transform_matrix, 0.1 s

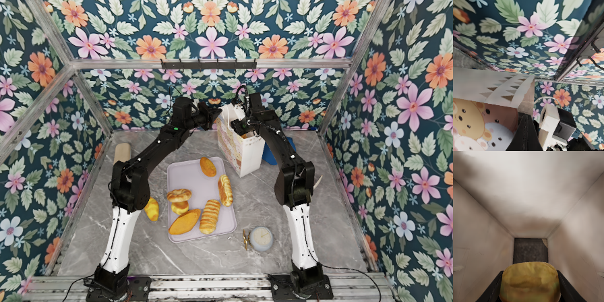R 581 -110 199, 58 36 -73, 52 -86 -2, 52. L 603 -29 273, 63 -76 -16, 9 -13 99, 0. Camera -124 -52 893, 63 -1 -77, -1 -100 0
right matrix: 0.631 0.516 0.579 0.581 0.367 -0.857 0.363 -0.110 0.684 -0.017 -0.730 0.199; gripper: 0.052
left matrix: 0.772 0.086 0.630 0.603 0.635 -0.130 -0.761 -0.029 0.016 0.988 -0.155 0.273; gripper: 0.000

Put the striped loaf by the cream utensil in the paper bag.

right matrix: 0.643 0.531 0.552 0.584 0.402 -0.848 0.346 -0.106 0.652 0.000 -0.759 0.184; gripper: 0.045
left matrix: 0.776 0.110 0.620 0.603 0.630 -0.141 -0.764 -0.031 0.003 0.984 -0.179 0.264
